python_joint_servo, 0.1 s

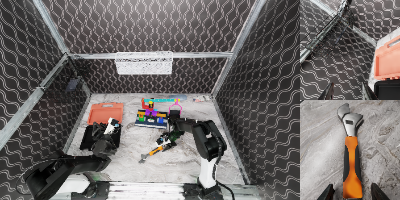R joints 21 112 62 -45 -43 -102, 244 -91 25, -32 62 -72, 87 49 4, 54. L joints -37 80 13 81 -72 70, 295 285 220, 81 59 8, 38 -42 -83, 43. Camera -82 -44 870, 66 4 -75, 3 -100 -3
right.servo_j([0.363, 1.962, 1.085, -0.793, -0.758, -1.785])
right.gripper.move(0.054)
left.servo_j([-0.654, 1.388, 0.232, 1.422, -1.261, 1.219])
left.gripper.move(0.043)

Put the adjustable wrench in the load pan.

right.servo_j([0.384, 1.970, 1.072, -0.742, -0.757, -1.746])
